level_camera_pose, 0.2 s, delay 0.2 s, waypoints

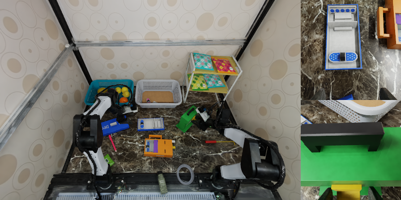R 301 768 467, -59 56 59, 71 1 70, 46. L -123 746 462, 64 77 -1, 1 -2 -100, 65. Camera 875, 0 77 64, 100 0 0
R575692367441556559571501570046 L469686366564577499501498400065

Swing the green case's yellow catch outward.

R575694366444558559572500569000 L469686366564577500501499400066
